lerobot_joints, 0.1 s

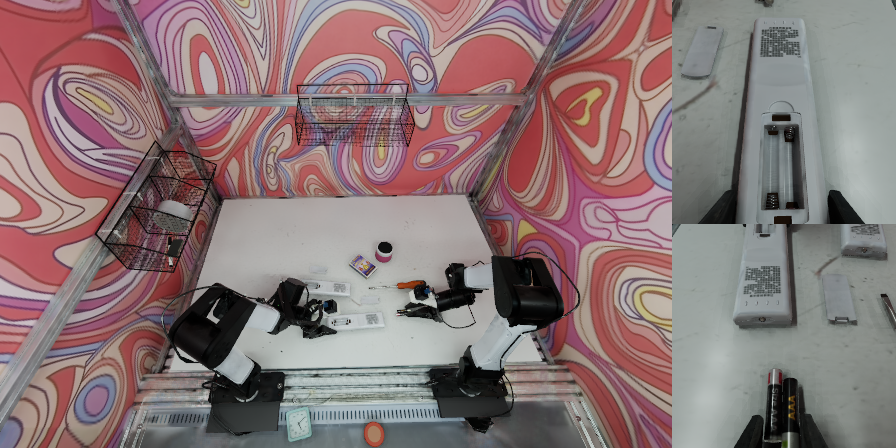R joints -5 102 36 -38 -56 -105, 205 -181 23, -4 84 -54, 100 4 -1, 19. L joints -30 90 18 18 44 43, 173 70 16, 3 -81 -59, -100 -5 2, 50. Camera -141 57 891, 64 -1 -77, -2 -100 -1
{"right_j1.pos": -4.6, "right_j2.pos": 101.7, "right_j3.pos": 36.2, "right_j4.pos": -38.2, "right_j5.pos": -56.2, "right_j6.pos": -104.8, "right_grip.pos": 22, "left_j1.pos": -30.0, "left_j2.pos": 89.9, "left_j3.pos": 17.7, "left_j4.pos": 17.8, "left_j5.pos": 43.7, "left_j6.pos": 43.0, "left_grip.pos": 57}

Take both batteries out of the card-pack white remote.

{"right_j1.pos": -4.6, "right_j2.pos": 101.7, "right_j3.pos": 36.2, "right_j4.pos": -38.2, "right_j5.pos": -56.0, "right_j6.pos": -104.8, "right_grip.pos": 39, "left_j1.pos": -30.0, "left_j2.pos": 90.6, "left_j3.pos": 18.0, "left_j4.pos": 17.9, "left_j5.pos": 43.9, "left_j6.pos": 43.5, "left_grip.pos": 80}
